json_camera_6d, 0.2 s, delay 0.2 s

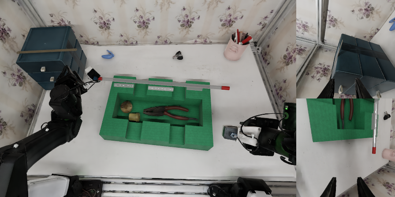R 299 98 551, -15 -6 99, 12 -99 -4, 32. L -302 -107 680, -28 -82 50, 34 40 85, 30. Camera 748, -4 -47 -88
{"right": {"position": [0.299, 0.098, 0.551], "rotation": [-0.981, -0.111, -0.159, 0.118, -0.992, -0.038], "gripper": 0.032}, "left": {"position": [-0.302, -0.107, 0.680], "rotation": [0.900, -0.403, -0.165, 0.336, 0.402, 0.852], "gripper": 0.030}}

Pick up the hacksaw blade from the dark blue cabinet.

{"right": {"position": [0.299, 0.098, 0.551], "rotation": [-0.981, -0.112, -0.160, 0.119, -0.992, -0.037], "gripper": 0.032}, "left": {"position": [-0.299, -0.137, 0.690], "rotation": [0.945, -0.320, 0.065, 0.104, 0.483, 0.870], "gripper": 0.028}}
